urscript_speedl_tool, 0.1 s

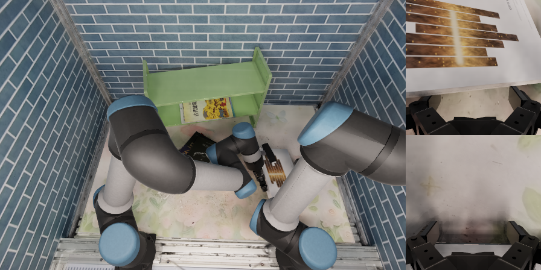R 425 984 405, 18 98 4, 17 1 -99, 85. L 236 949 385, 36 87 -35, 9 -40 -91, 85. Camera 1000, -1 83 55, 100 2 0

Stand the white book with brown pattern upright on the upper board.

speedl(in_tool([0.000, 0.000, 0.000, 0.00, 0.00, 0.00]), a=5) # right
rq_move(0) # right
speedl(in_tool([-0.002, 0.008, -0.020, -0.19, 0.50, 0.38]), a=5) # left
rq_move(0) # left
